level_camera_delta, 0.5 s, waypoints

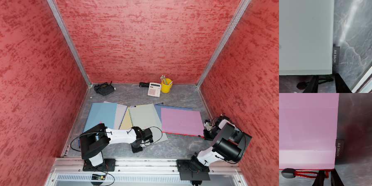R 511 881 289, -1 100 -1, 99 1 -11, 8. L -13 887 229, -1 100 0, 24 0 -97, 26. Camera 904, 1 77 64, 100 -1 0

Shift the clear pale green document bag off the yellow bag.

R500500500500500500492 L498496500500500500474
